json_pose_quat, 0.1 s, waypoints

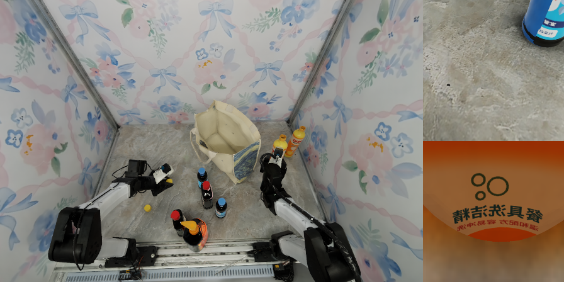R 353 -339 196, 88 -44 -18, -43 -90 8, 47. L 295 166 92, 32 -66 -67, -89 -46 3, 31. Camera -90 -32 918, 61 -1 -80, -3 -100 -1
{"right": {"position": [0.353, -0.339, 0.196], "rotation": [0.175, 0.755, -0.145, 0.615], "gripper": 0.047}, "left": {"position": [0.295, 0.166, 0.092], "rotation": [0.220, 0.785, -0.470, 0.338], "gripper": 0.031}}

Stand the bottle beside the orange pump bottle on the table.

{"right": {"position": [0.371, -0.380, 0.196], "rotation": [0.184, 0.722, -0.184, 0.640], "gripper": 0.003}, "left": {"position": [0.300, 0.166, 0.052], "rotation": [0.232, 0.765, -0.489, 0.349], "gripper": 0.000}}
